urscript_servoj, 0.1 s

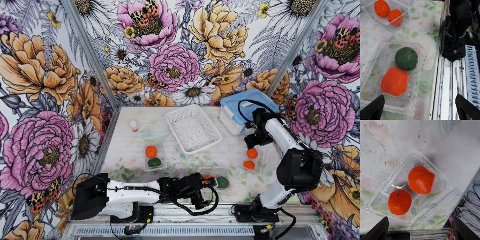R joints -3 99 82 -73 11 -18, 310 -355 141, 1 -19 -98, 24 -95 19, 80. L joints -77 74 36 0 1 1, 80 -55 130, 17 -77 -61, -98 -20 -1, 93. Camera -120 74 891, 64 0 -77, 0 -100 0
servoj([-0.0548, 1.7204, 1.4342, -1.2727, 0.1891, -0.3185]) # right
rq_move(37) # right
servoj([-1.3358, 1.2895, 0.6260, 0.0043, 0.0147, 0.0209]) # left
rq_move(2) # left

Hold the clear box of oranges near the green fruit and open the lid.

servoj([-0.0682, 1.7265, 1.3925, -1.2307, 0.1612, -0.3493]) # right
rq_move(39) # right
rq_move(0) # left
